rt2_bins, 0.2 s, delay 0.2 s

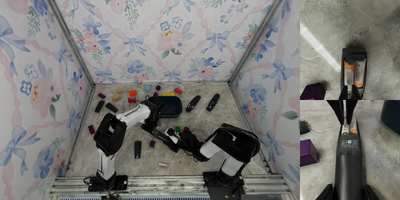R 226 -30 17, 50 71 -50, 82 -58 0, 39. L 285 66 53, 3 -3 -100, 82 -58 4, 7. Camera -118 68 882, 61 0 -80, -3 -100 -2

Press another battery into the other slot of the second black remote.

0 128 128 128 128 128 128 255 128 128 127 128 127 128 239
